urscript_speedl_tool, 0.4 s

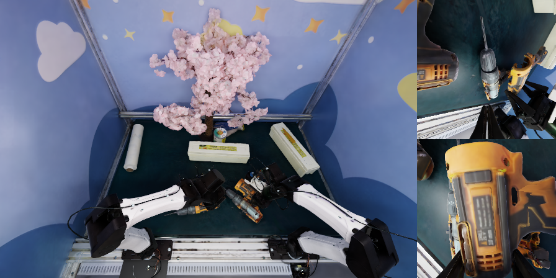R 232 807 321, -31 93 18, 68 9 72, 53. L 73 764 303, 56 80 22, 66 -59 47, 3. Camera 882, 1 77 64, 100 -1 0

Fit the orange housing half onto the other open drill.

speedl(in_tool([-0.005, -0.002, 0.010, -0.01, -0.05, 0.00]), a=5) # right
rq_move(142) # right
speedl(in_tool([-0.051, 0.026, 0.042, 0.29, 0.03, 0.00]), a=5) # left
rq_move(248) # left
